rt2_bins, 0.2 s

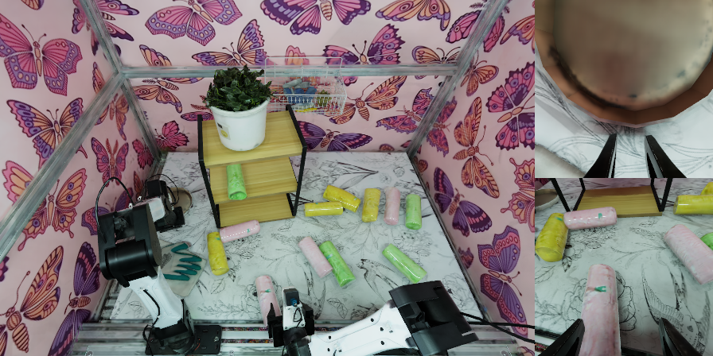R 66 27 100, 84 18 -52, 18 -98 -5, 68. L 364 420 22, 33 12 -94, 31 -95 -1, 24. Camera -129 66 867, 64 1 -77, 0 -100 -1

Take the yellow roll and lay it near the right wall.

0 119 137 128 128 127 133 59 130 128 127 128 129 128 186
